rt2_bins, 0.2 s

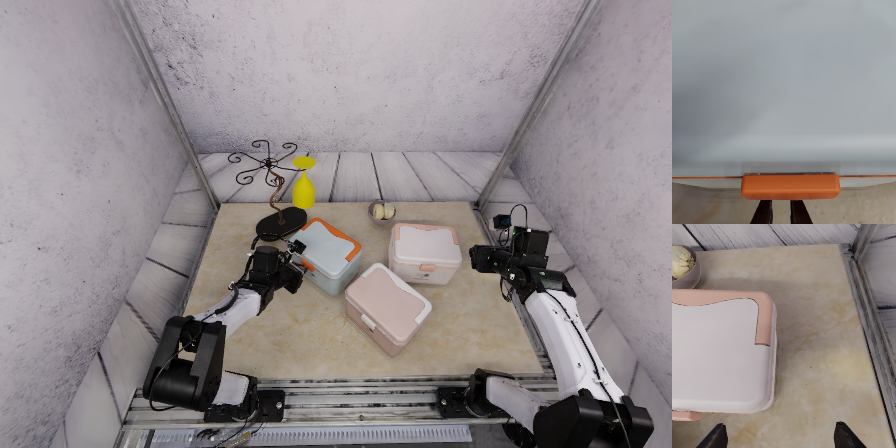R 329 -352 245, 76 -5 -65, -7 -100 0, 62. L 356 169 121, 62 -51 -59, -64 -77 0, 9. Camera -121 75 900, 65 -2 -76, -2 -100 1

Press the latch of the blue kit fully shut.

0 128 128 128 128 128 128 81 123 130 128 129 133 128 172
